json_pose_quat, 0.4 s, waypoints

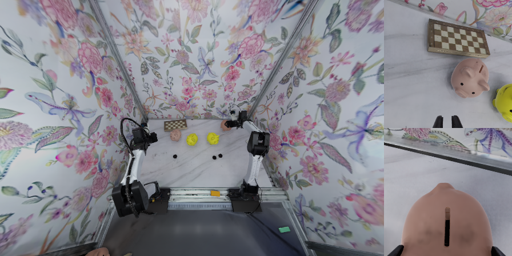R 586 -307 109, 63 30 -72, 31 -94 -12, 77. L 353 336 231, 82 -13 -56, 8 -94 34, 9. Camera -133 55 885, 65 0 -76, 0 -100 0
{"right": {"position": [0.586, -0.307, 0.109], "rotation": [0.114, -0.919, -0.125, -0.356], "gripper": 0.077}, "left": {"position": [0.353, 0.336, 0.231], "rotation": [0.134, 0.877, 0.115, 0.448], "gripper": 0.009}}

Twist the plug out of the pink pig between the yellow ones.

{"right": {"position": [0.577, -0.305, 0.171], "rotation": [0.241, -0.911, -0.081, -0.325], "gripper": 0.036}, "left": {"position": [0.355, 0.289, 0.232], "rotation": [0.183, 0.848, 0.020, 0.497], "gripper": 0.008}}
